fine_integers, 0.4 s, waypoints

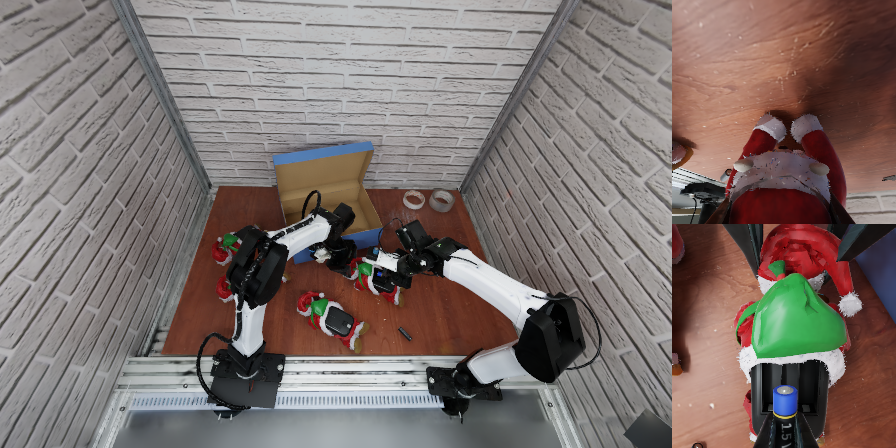R 260 -77 135, 17 40 -90, 97 -23 8, 13. L 296 32 92, -12 -45 -88, 96 -28 1, 48. Camera -135 83 886, 61 1 -79, 7 -100 4
26036,-7689,13459,-22376,-18056,-5733,1326,29582,3164,9239,22334,16703,-5495,4841

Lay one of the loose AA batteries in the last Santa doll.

26151,-6606,11367,-21768,-18352,-5655,880,29626,3147,9172,22352,16762,-5580,4284
